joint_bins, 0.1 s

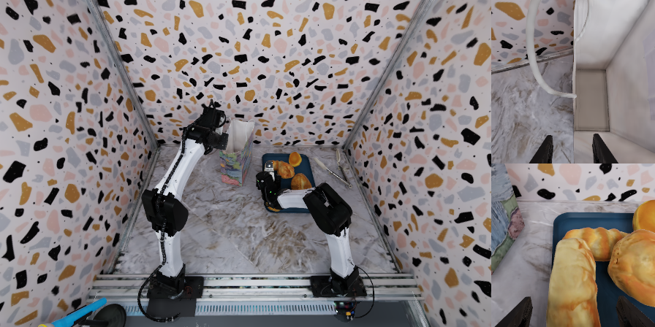R joints 37 122 68 21 40 19, 480 -74 66, 90 -12 -42, -10 -99 6, 73. L joints -18 114 124 -57 -5 -2, 500 157 287, 67 -14 -73, -24 -97 -3, 34. Camera -133 64 896, 64 -2 -77, -1 -100 2

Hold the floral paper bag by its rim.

127 131 130 129 128 128 186 128 128 126 131 128 128 88
